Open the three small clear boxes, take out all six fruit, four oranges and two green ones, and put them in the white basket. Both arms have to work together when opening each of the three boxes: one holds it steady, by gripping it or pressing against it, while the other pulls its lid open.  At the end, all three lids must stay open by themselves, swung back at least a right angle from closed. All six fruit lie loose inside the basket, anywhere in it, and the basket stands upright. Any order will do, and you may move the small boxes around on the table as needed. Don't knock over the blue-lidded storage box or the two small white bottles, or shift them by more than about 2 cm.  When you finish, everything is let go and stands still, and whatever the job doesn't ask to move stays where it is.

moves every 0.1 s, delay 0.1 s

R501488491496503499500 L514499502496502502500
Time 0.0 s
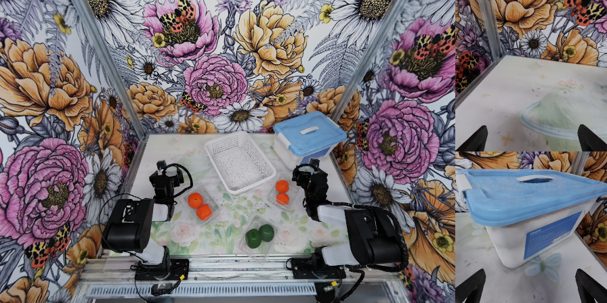C550 R596685386521523595598492481094 L429690385477524594597499524094

R501477482491506499500 L527498504492505504500
R503463475489509498500 L538495506490507506500
R503468482491508499500 L526491506493504506500
R506480479486509498500 L523494502491503507495
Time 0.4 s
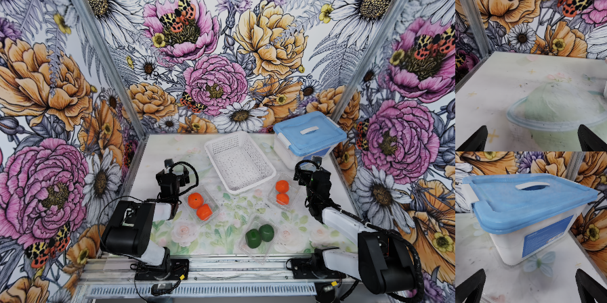C550 R596672381524525594597491477094 L440689387485529594599502515094

R508492474480511498500 L525498499489503508495
R506481469480511498500 L533495498488505509500
R507478474487510498500 L525493499491504508500
R509478472486511498500 L523494496490503509487
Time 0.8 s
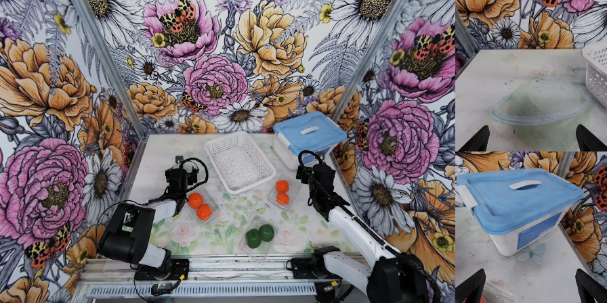C550 R596665375531537587595486473094 L450688387490538592599508508090

R509483469483512497500 L525496494489504510487
R507473466483512497500 L533493493488505510493
R508477472488510497500 L524492494492504508500
R510491479491508498500 L523492492491504509487
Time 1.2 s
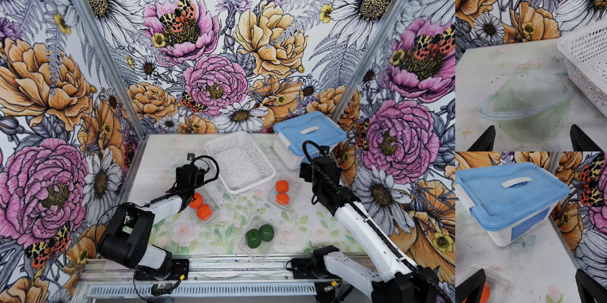C550 R596657368538547580593481468094 L461688386493546588599515499078

R509504485492506498500 L525494488490504510487
R506502491496504498500 L532490488489505510493
R505495495499504499500 L538489486489507510486
R503492498501503499500 L534494484488506511486
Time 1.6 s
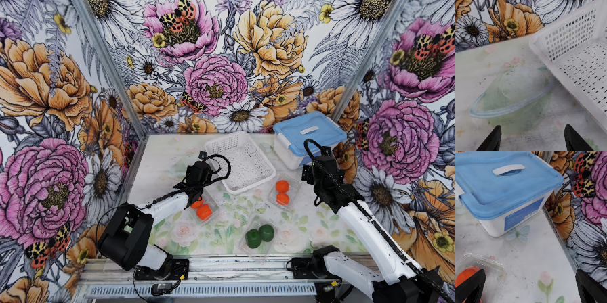C550 R598660365541553574591476466094 L473684383498553585597522489060

R502492499 L532500482486505512492
R501494501 L531504480486505513486
R500497501 L530503478486505513487
R500498501 L529502478487505513492
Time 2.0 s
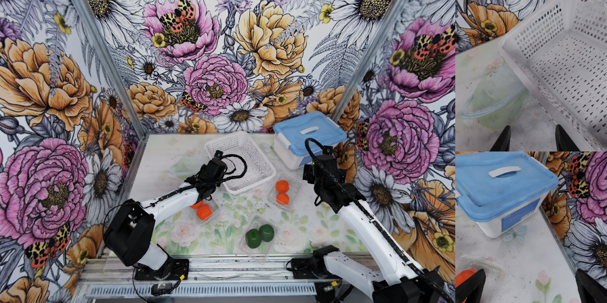C550 R598658364543552574590476464094 L487682378501562578593529476040

L529501477487505513485
L529501477488505513485
L528502476488506513492
L528503476489506513484
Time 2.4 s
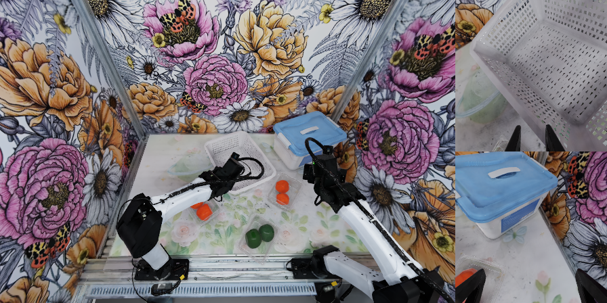C550 R598658365543552574590476464094 L501681372503571571587533464025

L528504476489507514485
L528504477489507514492
L528506477489508514490
L529507478489509514490
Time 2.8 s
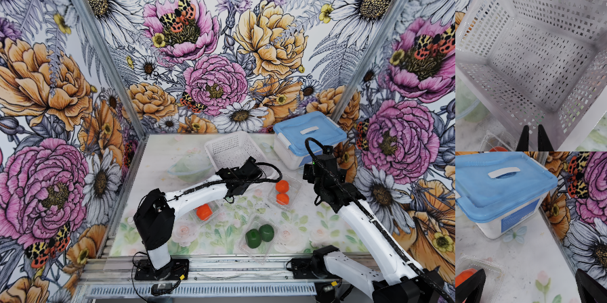C550 R598658365543552574590476464094 L514681366502577564579537452002

L526509479490509513500
L528513481489510513500
L529516482488512513500
L526516485489512512500
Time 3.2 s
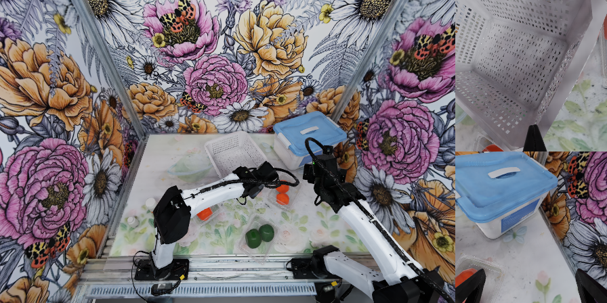C550 R598658365543552574590476464094 L526683362502582557571539441000

L525522490489514513500
L524526495489516513500
L523526499490515511500
L519530504490515510500
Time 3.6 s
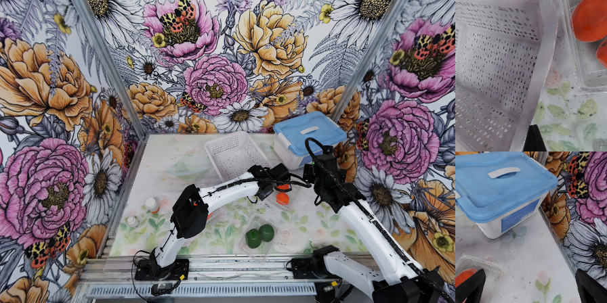C550 R598658365543552574590476464094 L536689362502587549560539430000

L517532510490515509500
L517533515491515508500
L509539511493511507500
L499544504495507506500
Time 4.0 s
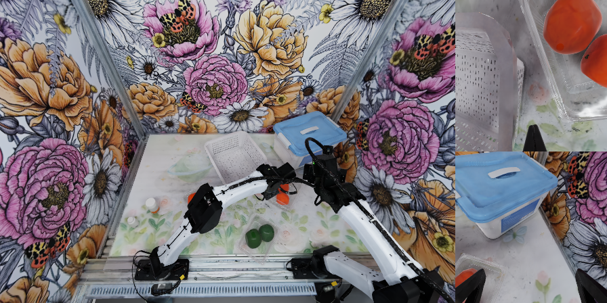C550 R598658365543552574590476464094 L544699366504590543548536420000

L497541497496505505500
L501537496498503503500
L511523494
L517516490
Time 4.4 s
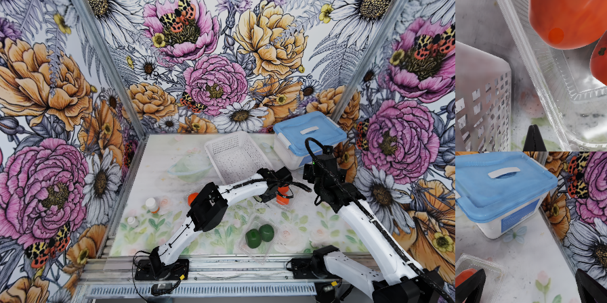C550 R598658365543552574590476464094 L543708365503591541545535418000

L519512486
L522507482
L513504485
L508505487499499503500
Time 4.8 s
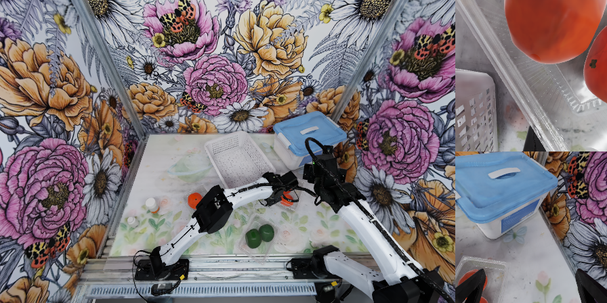C550 R598657365543551574590476464094 L551710361506591541544535417000

L503507490498498505500
L504508490498498505500
L501508492499498505500
L499509490499499505500
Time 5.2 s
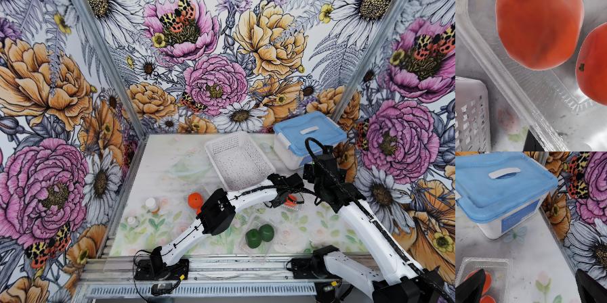C550 R598658365543551574590476464094 L555709360506591541545534417000

L499508490499499505500
L501507492499499505500
L502507493500499505500
L501507492500499505500
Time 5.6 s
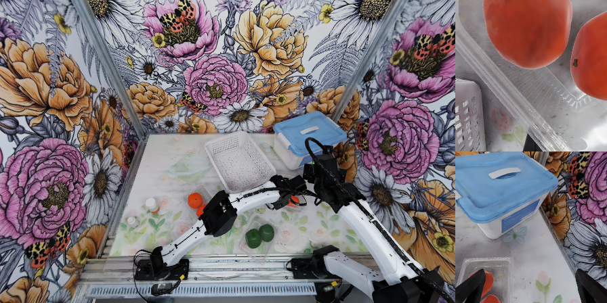C550 R598658365543552574590476464094 L557709358506591540545533417000

L498508492500499505500
L496507494500499505500
L494507496500499505500
L494507498500499505500
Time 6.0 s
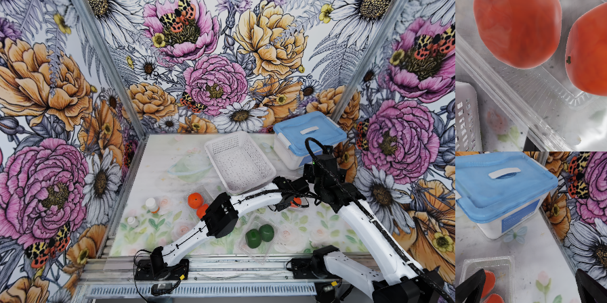C550 R598658365543552574590476464094 L558710356506592540544533417000

L494507498500499505500
L494507498500499504500
L495507498500499504500
L496504498500499503500
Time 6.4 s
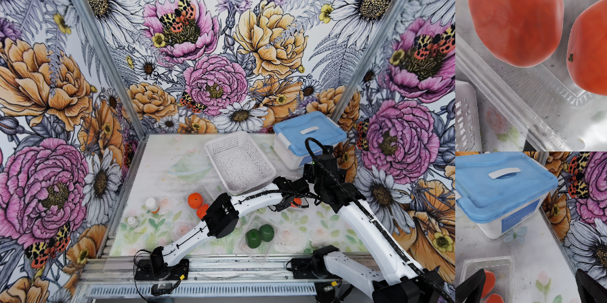C550 R598658365543552574590476464094 L557710356504592540544534417000

L497504499
L498501500
hold
L502497501
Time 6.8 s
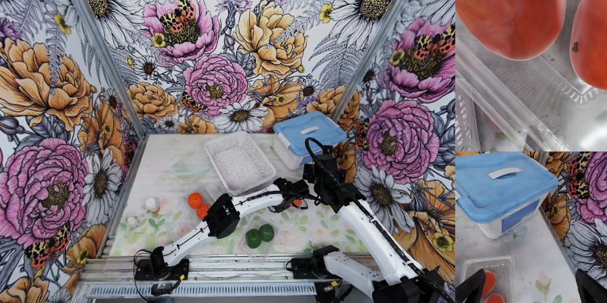C550 R598658365543552574590476464094 L556712356501592539544535417000

L502497501
L502497501
L501498501
hold
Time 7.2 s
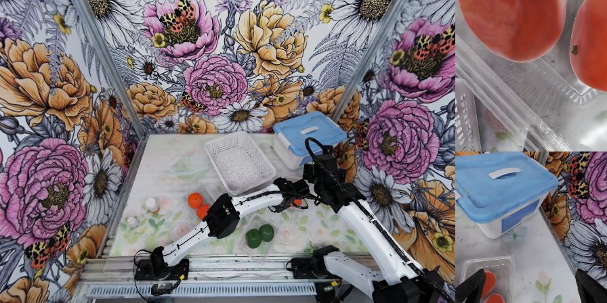C550 R598658365543552574590476464094 L557711356501592540544535417000

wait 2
R512509498499496506488 L495496502
R524517496497492511488 L490493503
R525518494497492511493 L489492503
R511523496496486512488 L492471502
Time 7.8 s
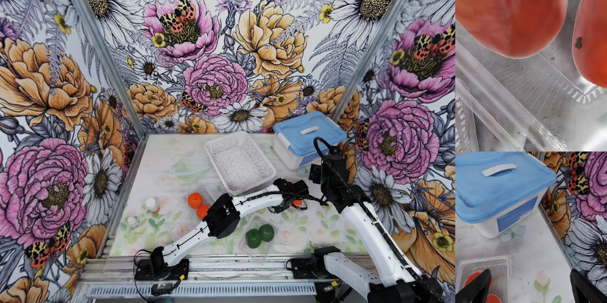C550 R608660363541555573591483462083 L555714355499592539543535417000

R498527502496481512489 L495451504501501497500
R497531503496481512494 L494441505501501497500
R497537498496481514478 L497449506504507497500
R493542494496479516478 L494472504506514500500
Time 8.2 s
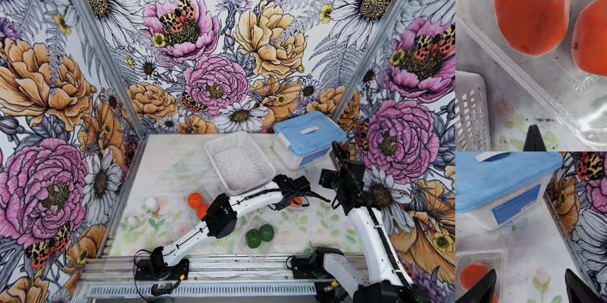C550 R611667363524562574596493474061 L557701357505591542545535418000

R491537494496481514489 L492492501505515504500
R487539492497481515481 L500490505508517500514
R484539490498481516481 L510481509511519495510
R486538489498483514490 L510476508511518494507
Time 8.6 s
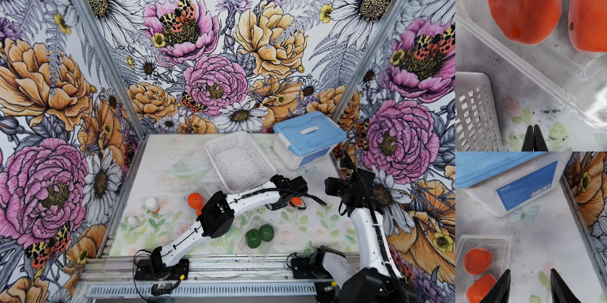C550 R612679360505568574599507487032 L552705356503591542529540413011

R486539487497483516482 L513471509513520493511
R483539487497482517483 L515472509514521492511
R485533488498485515491 L511476508512518494507
R481535486497484517490 L512477508513520494513
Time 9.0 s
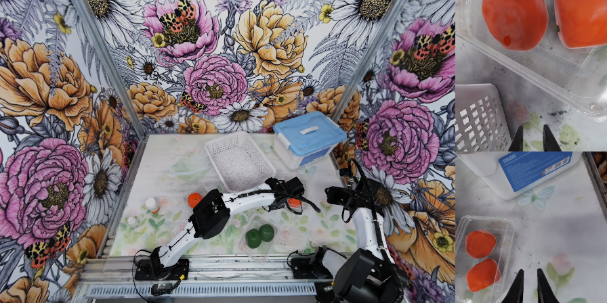C550 R611691356488571569598521496015 L553703357512587548515546413021

R480535485497482519490 L513477508514523493513
R479540483495482522492 L510477506515526493520
R475541480494481524500 L513474506516528492514
R471533482494481525500 L516471507516528490521
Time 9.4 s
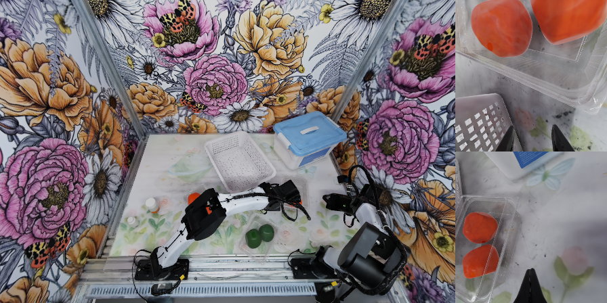C550 R610702353467571562593537507000 L553704356522582552496554416046

R471526484495482526500 L517471507516529490514
R472516490495483525500 L516472506516529490521
R474509493496484525500 L516473505516529490514
R478501494498489520500 L515473504513523490508
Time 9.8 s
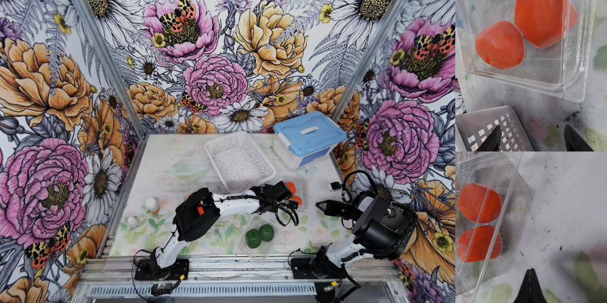C550 R606712351444567549581556518000 L554704358537576554478564426072

R476498494496489521500 L515472503512523490512
R475495494494490521500 L515471502512523490512
R477495495494492520500 L512472501511520490506
R478494492495495517500 L512473500512522490500
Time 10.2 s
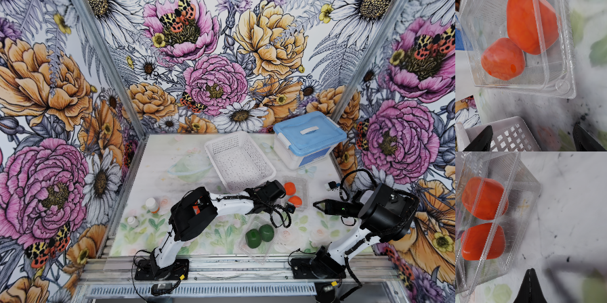C550 R604715352432560541572565523000 L555704358548571552467570436083

R479491490496497513500 L512474499513525490500
R483490491496499511500 L512474499514528490500
R485491493496499510500 L513473499514530490500
R485491493496500510500 L516472497515531490500
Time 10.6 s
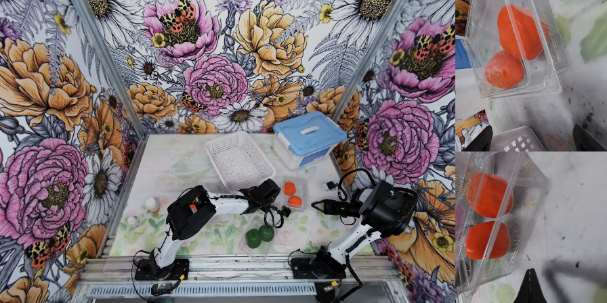C550 R602715352429558539569568525000 L556704359560566546456574449083

R485492493496500510500 L517472495515532489500
R487493493496500509500 L518475493515532490500
R490496493496500507500 L517479492515532491500
R493498495497500505500 L513483492511525492500
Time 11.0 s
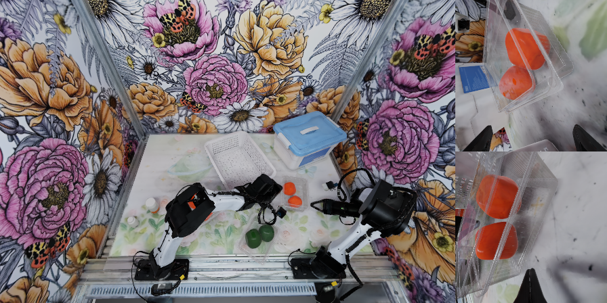C550 R600713351425554538565572524000 L560700359573558536450581470083

R496499497 L510488492508518494500
R498500498 L507492493505512495500
L505495495503509496500
L504496496502507496500
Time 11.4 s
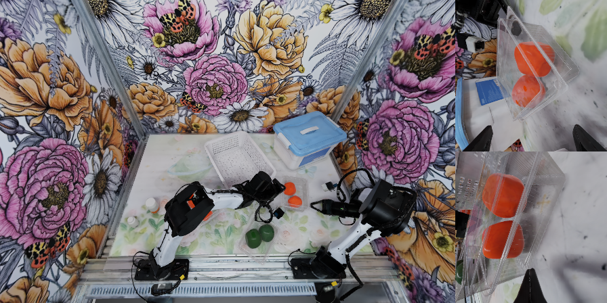C550 R599712350424553537563575523000 L561698358578555530449584480083

L503496497502506496500
L502497498501504497500
L501499498500502498500
L499502498
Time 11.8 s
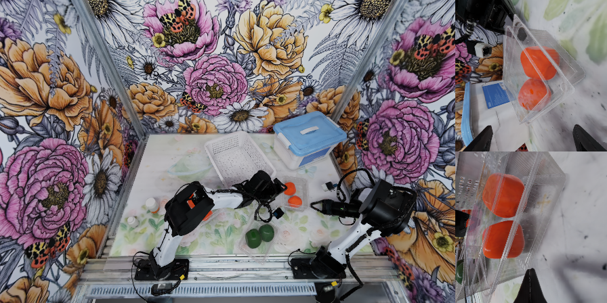C550 R599712350424553537563575523000 L563696358582551527452586484083

L498503499
L498503500
hold
hold
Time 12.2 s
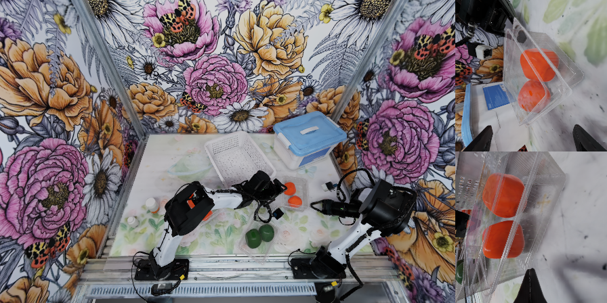C550 R599712350424553537562575522000 L562697357582551526452586484083

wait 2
R497501500 L504499499
R495501500 L507498499
R493501501 L509497498
R496499503 L509495499
R497497504 L510491500
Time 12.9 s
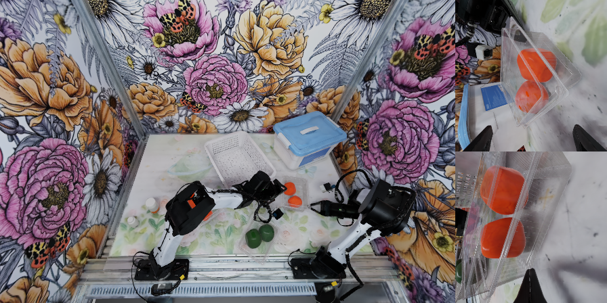C550 R596714349423553536562575522000 L563698357581552526451585483083

R497496505 L512490499
R495496505 L513490498
R495494505502501498500 L512491498
R498493506503502498500 L509493499
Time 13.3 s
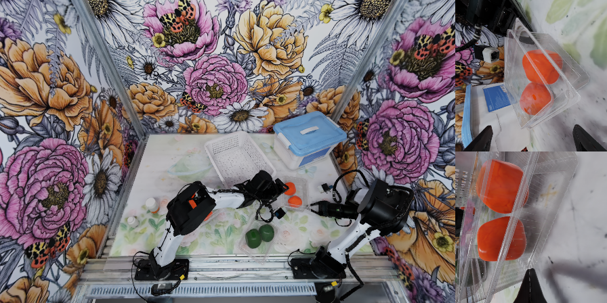C550 R594715349423553534562576521000 L565697357582551526451586484083

R501493506503502498500 L507494500
R502493506503502499500 L505495500
R502493505503502499500 L505495499
R502493505503501499500 L506495499
